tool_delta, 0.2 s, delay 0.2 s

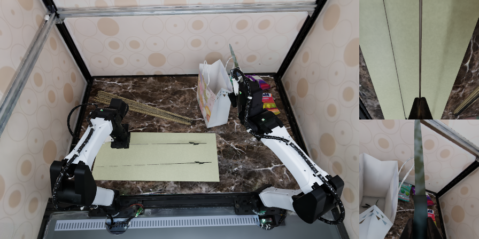R 240 631 558, 13 29 95, 89 -46 2, 17. L -234 849 413, 8 99 8, -3 -7 100, 0. Camera 985, 0 85 53, 100 0 0

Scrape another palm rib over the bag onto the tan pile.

R500500500500500500483 L506487408433526500499
